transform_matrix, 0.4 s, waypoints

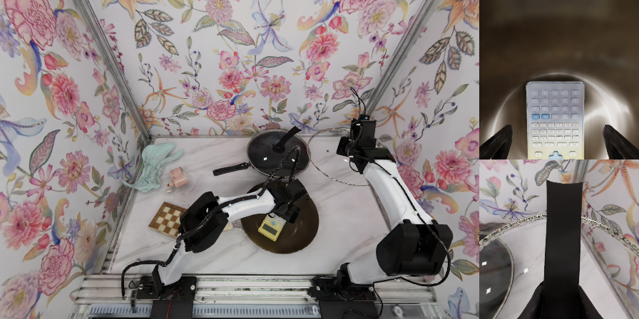R 433 -367 278, 73 -34 -60, -39 -92 5, 33. L 275 -115 68, 34 -22 -92, -54 -84 0, 94. Camera -129 43 885, 63 1 -77, 1 -100 -1
right matrix: 0.566 -0.388 0.727 0.433 -0.196 -0.920 -0.338 -0.367 0.801 0.049 -0.597 0.278; gripper: 0.033
left matrix: 0.773 -0.538 0.336 0.275 -0.491 -0.843 -0.219 -0.115 0.401 0.004 -0.916 0.068; gripper: 0.094

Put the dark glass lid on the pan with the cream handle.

right matrix: 0.566 -0.388 0.728 0.433 -0.196 -0.921 -0.338 -0.367 0.801 0.049 -0.597 0.278; gripper: 0.000
left matrix: 0.726 -0.567 0.388 0.299 -0.497 -0.823 -0.273 -0.105 0.474 0.005 -0.880 0.130; gripper: 0.095
